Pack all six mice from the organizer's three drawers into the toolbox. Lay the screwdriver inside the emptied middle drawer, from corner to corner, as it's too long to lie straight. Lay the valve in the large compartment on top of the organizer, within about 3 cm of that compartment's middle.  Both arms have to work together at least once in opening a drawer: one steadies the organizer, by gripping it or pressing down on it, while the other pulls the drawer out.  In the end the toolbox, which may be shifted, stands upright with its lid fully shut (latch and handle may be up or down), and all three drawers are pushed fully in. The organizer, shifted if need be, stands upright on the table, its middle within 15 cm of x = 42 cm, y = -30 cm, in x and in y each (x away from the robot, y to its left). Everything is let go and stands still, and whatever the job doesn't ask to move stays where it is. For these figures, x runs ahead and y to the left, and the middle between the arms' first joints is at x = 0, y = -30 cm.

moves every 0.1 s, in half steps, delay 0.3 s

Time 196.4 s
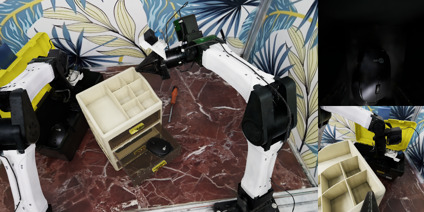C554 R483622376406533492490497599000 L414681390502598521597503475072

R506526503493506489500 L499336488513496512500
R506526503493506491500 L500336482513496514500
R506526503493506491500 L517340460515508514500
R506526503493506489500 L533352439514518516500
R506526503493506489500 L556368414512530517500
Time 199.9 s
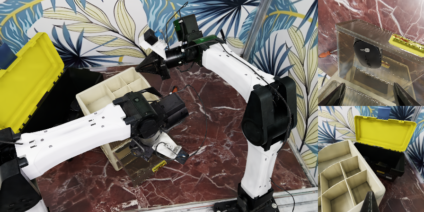C554 R483622376406533492490497599000 L494654331504594533443529423072

R506526503493506489500 L500490504
R506526503493506491500 L500490502
R506526503493506489500 L500492500
R506526503493506489500 L500492500
R506526503493506489500 L502492498
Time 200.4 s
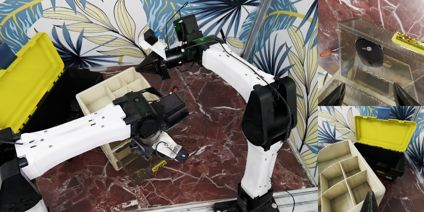C554 R483622376406533492490497599000 L494654332504594535443531424072

R506526503493506489500 L500492498
R506526503493506489500 L500492500
R506526503493506489500 L500492500
R506526503493506489500 L500494500
R506526503493506489500 L500494500
R506526503493506489500 L500496500
R506526503493506491500
R506526503493506489500
R506526503493506489500
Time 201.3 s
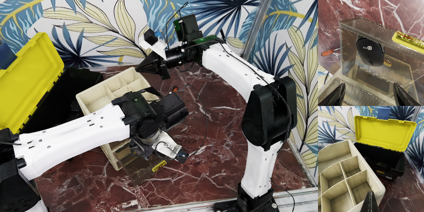C554 R483622376406533492490497599000 L494653332504593535443531424072

R506526503493506489500 L499514510502500502500
R506526503493506489500 L498528518505500507500
R506526503493506491500 L499544522501500506500
R506526503493506489500 L498560520497500510500
R506526503493506489500 L500570516489500509500
R506526503493506489500 L502580514481500510500
R506526503493506489500 L505582507479500508500
R506526503493506491500 L506580501477502507500
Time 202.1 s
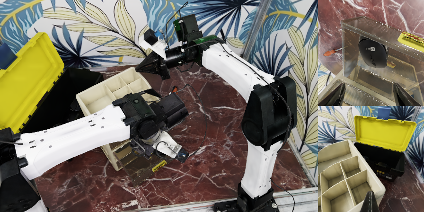C554 R483622376406533492490497599000 L495655334505593537443533425072

R506526503493506489500 L506572497481502504500
R506526503493506489500 L505568494483502504500
R506526503493506489500 L501562494483500508500
R506526503493506489500 L499558494483500510500
R506526503493506491500 L497552492481498512500
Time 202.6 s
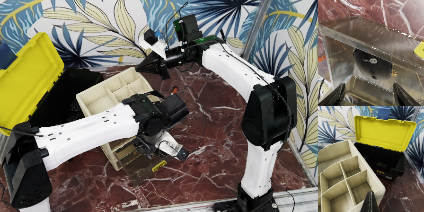C554 R483622376406533492490497599000 L496664336503595531442527423072

R506526503493506489500 L497542494481498512500
R506526503493506489500 L499532494481498512496
R506526503493506489500 L497534494479496512500
R506526503493506489500 L497536494483498510500
R506526503493506489500 L497536492485498508500
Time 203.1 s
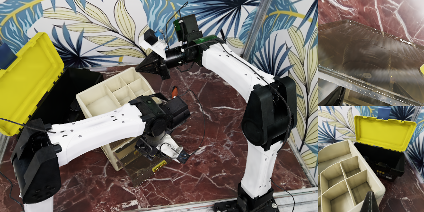C554 R483622376406533492490497599000 L496668336500597525441520422071

R506526503493506489500 L497536494487498507500
R506526503493506489500 L500534496489498505500
R506526503493506489500 L500532496489498505460
R506526503493506489500 L500528498492498503460
R506526503493506489500 L498520496494498501460
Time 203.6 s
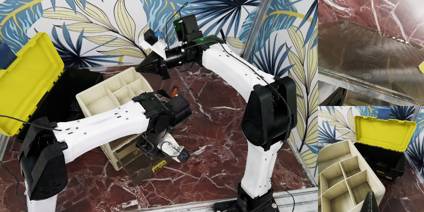C554 R483622376406533492490497599000 L495668335497598521441515421068

R506526503493506491500 L499518494496500502460
R506526503493506489500 L499518494496498502460
R506526503493506489500 L497518494494500503490
R506526503493506489500 L495518493494500503490
R506526503493506489500 L497518494494500503490
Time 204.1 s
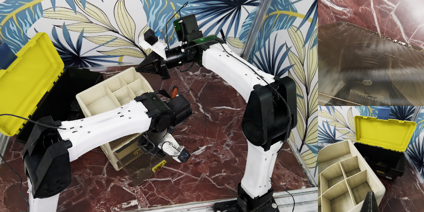C554 R483622376406533492490497599000 L496670336496598520441514420058

R506526503493506491500 L497518494496500504490
R506526503493506491500 L497518494
R506526503493506489500 L497518494
R506526503493506489500 L497518494496500504490
R506526503493506491500 L497518494494500503490
R506526503493506489500 L497518492494500503490
R506526503493506489500 L497518492496500504490
R506526503493506489500 L497518494
R506526503493506489500 L497518494496500504490
R506526503493506491500 L497518492494500503490
R506526503493506491500 L497506494
R506526503493506489500 L497494494496500504490
R506526503493506489500 L498476496498500502490
R506526503493506491500 L498460498502500500490
R506526503493506491500 L502438498508500499490
R506526503493506489500 L506416501514500498490
R506526503493506489500 L508390503523500497490
R506526503493506489500 L508376503530500497490
R506526503491506491500 L516378498529500491490
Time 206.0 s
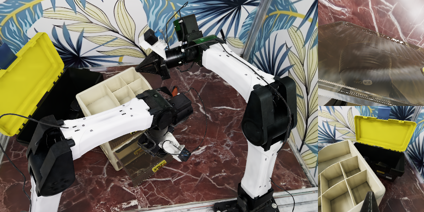C554 R483622376406533492490497599000 L496668336495598517442511420058

R506526503493506491500 L525382489526500483490
R506526503493506491500 L529372477522498470490
R506526503493506491500 L525358471522494462490
R506526503493506491500 L484340478521480458490
R506526503493506491500 L451318486522468452490
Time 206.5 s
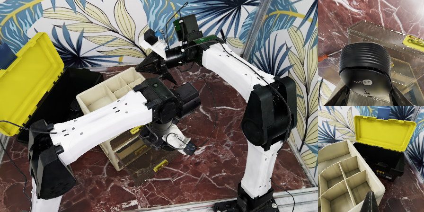C554 R483622376406534492490497600000 L500653335498596527442520421058

R506526503493506491500 L408316510522452450490
R506526503493506491500 L382326529522442450490
R506526503493506491500 L357356550519432456490
R506526503493506491500 L353380558518428462490
R506526503493506491500 L352404560516426468490
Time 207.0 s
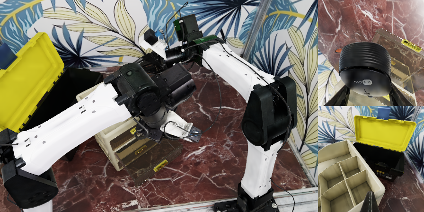C554 R483622376406534492490497600000 L498631334515592535460538417058

R506526503493506491500 L352420560514426469490
R506526503493506491500 L352432562513424473490
R506526503493506491500 L350438561515424474490
R506526503493506491500 L352450560515426476490
R506526503493506491500 L354458560517426476490
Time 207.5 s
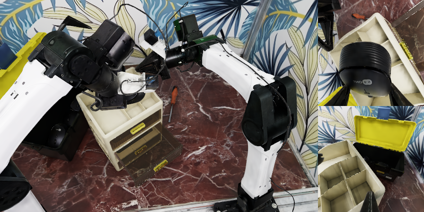C554 R483622376406534492490497600000 L470618349512588546511545411058

R506526503493506491500 L367472557519430476490
R506526503493506491500 L377490558519434478490
R506526503493506491500 L385510557519436478490
R506526503493506491500 L386518561523436476490
R506526503493506491500 L390532562525438477490
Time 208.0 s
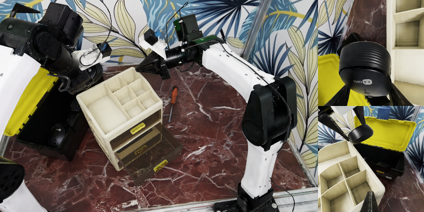C554 R483622376406534492490497600000 L440620363497589546557539428058

R506526503493506491500 L394536564527440477490
R506526503493506491500 L411534560529446479490
R506526501493506491500 L425532560530452481490
R506526503493506491500 L450524551528464485490
R506526503493506491500 L467514545525472489490
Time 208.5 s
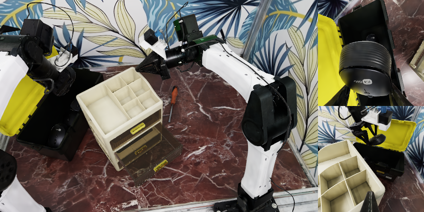C554 R483622376406534492490497600000 L414639372490591541588527460058

R506526503491506489500 L482484534525482495490
R506526503491506489500 L491464527524490499490
R506526503493506489500 L494456519522494502490
R506526503491506489500 L492458513520494504490
R506526503491506489500 L491458509515494506490
